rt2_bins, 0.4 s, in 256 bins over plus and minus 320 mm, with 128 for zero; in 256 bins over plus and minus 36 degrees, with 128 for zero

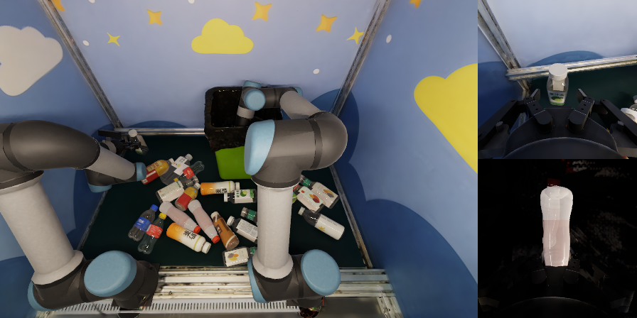R 536 -62 157, -44 22 -87, -76 -60 23, 49. L 609 479 116, 80 -15 -58, -18 -98 0, 80. Camera -130 -64 880, 64 -1 -77, 0 -100 1

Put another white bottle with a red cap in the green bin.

0 128 128 128 128 128 128 227 128 128 128 128 128 128 16
